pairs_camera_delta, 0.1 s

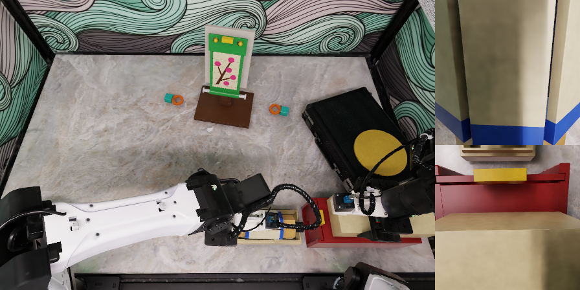R 307 152 591, -26 44 86, 1 -89 46, 82. L 19 186 631, 13 39 91, -3 92 -39, 24. Camera 708, 1 -47 -88

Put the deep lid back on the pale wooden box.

R: position x=+0 y=+0 z=+0 grip=-40 | L: position x=-3 y=+3 z=+12 rotation rx=-0.9 ry=-1.2 rz=+0.7 grip=-24
